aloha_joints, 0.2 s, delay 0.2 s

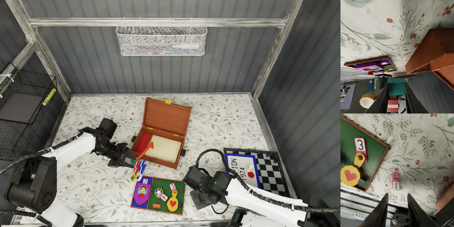R joints 53 60 34 -54 7 32, 116 -174 57, 18 6 -98, 37 -93 1, 40. L joints -17 94 59 -46 39 -92, 257 112 86, -9 -63 -77, 95 -28 12, 31. Camera -122 -49 882, 63 -1 -77, -2 -100 0
[-0.303, 1.648, 1.027, -0.809, 0.677, -1.599, 0.33, 0.932, 1.050, 0.586, -0.941, 0.119, 0.562, 0.42]

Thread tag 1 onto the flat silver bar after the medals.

[-0.303, 1.648, 1.027, -0.809, 0.677, -1.599, 0.00, 0.955, 1.085, 0.495, -0.810, 0.123, 0.584, 0.41]
